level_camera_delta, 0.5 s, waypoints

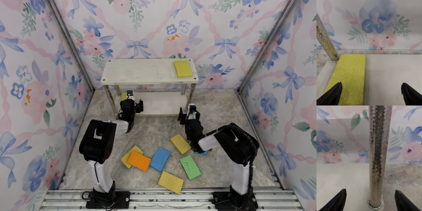R 179 734 565, -1 3 100, 100 3 1, 72. L -158 745 640, -2 31 95, 100 0 2, 91. Camera 872, 0 78 63, 100 0 0

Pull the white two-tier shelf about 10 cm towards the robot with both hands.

R503517499497501495499 L449484388527525500481
